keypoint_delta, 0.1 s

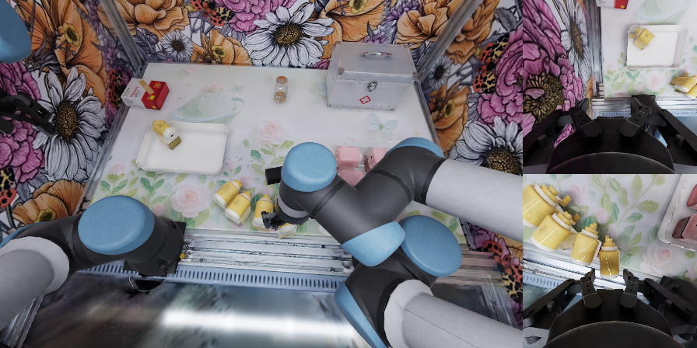R 70 592 177, 0 100 0, 98 0 21, 56. L -474 399 312, 0 100 0, 100 0 -7, 85. Camera 689, 0 88 47, 100 0 0

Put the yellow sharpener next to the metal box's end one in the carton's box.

R500508500497500499505499501 L500500500504500500495500501
